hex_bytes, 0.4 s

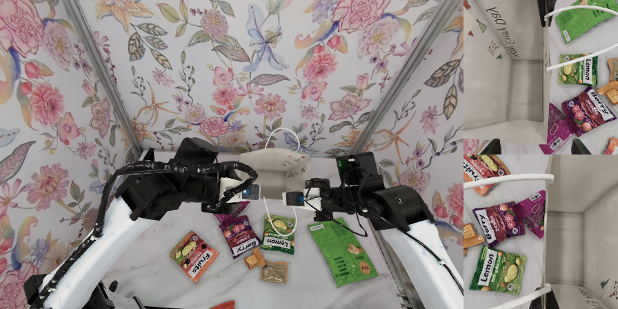R 176 502 308, -59 69 42, 0 -52 85, 3. L 14 456 301, 64 67 38, -6 53 -84, 58. Camera 834, 0 72 69, 100 0 0

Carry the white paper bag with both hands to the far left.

7F87EF80780E800805FB9804803805800800800646
